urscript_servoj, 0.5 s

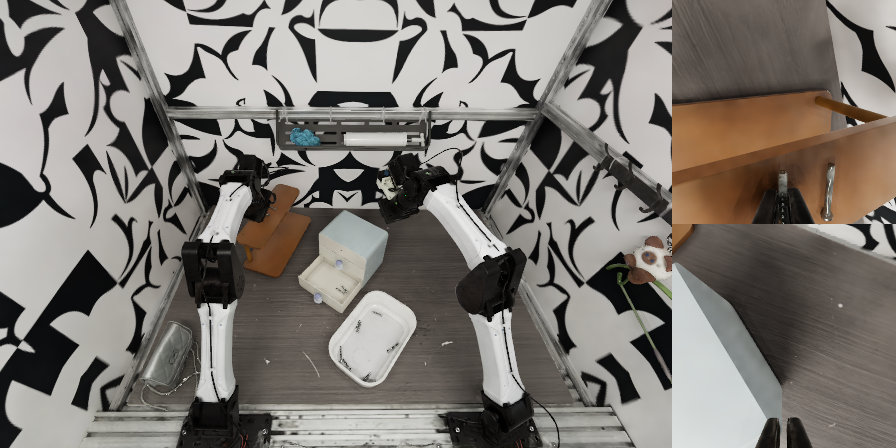R joints 23 130 141 -71 0 0, 499 -101 212, 44 17 -88, 37 -93 1, 3. L joints -2 134 136 -62 -2 -73, 566 295 162, 48 2 -88, 84 -30 45, 4. Camera -120 75 820, 69 -2 -72, -1 -100 2
servoj([0.4042, 2.2726, 2.4538, -1.2463, 0.0031, 0.0044]) # right
rq_move(246) # right
servoj([-0.0335, 2.3430, 2.3709, -1.0781, -0.0321, -1.2764]) # left
rq_move(244) # left

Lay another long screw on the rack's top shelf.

servoj([-0.0388, 2.3093, 2.2947, -1.0068, -0.0020, -1.2903]) # left
rq_move(255) # left
